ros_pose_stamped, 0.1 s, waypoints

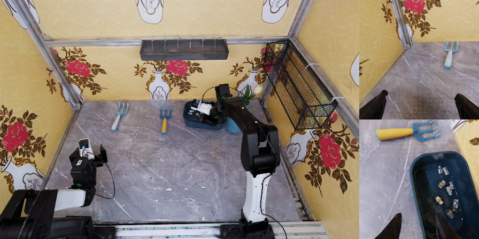R 493 -175 131, 40 43 -81, 89 -38 25, 47. L 329 351 125, 93 30 -21, 27 -95 -16, 92. Camera -133 -52 875, 64 0 -77, -2 -100 -1
right_pose: {position: {x: 0.4935, y: -0.1746, z: 0.1314}, orientation: {x: -0.772, y: -0.554, z: -0.305, w: 0.060}}
right_gripper: {position: 0.0468}
left_pose: {position: {x: 0.3293, y: 0.3510, z: 0.1245}, orientation: {x: -0.775, y: -0.058, z: -0.612, w: 0.147}}
left_gripper: {position: 0.0916}

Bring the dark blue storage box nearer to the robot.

right_pose: {position: {x: 0.4863, y: -0.1656, z: 0.1230}, orientation: {x: -0.751, y: -0.599, z: -0.264, w: 0.084}}
right_gripper: {position: 0.0457}
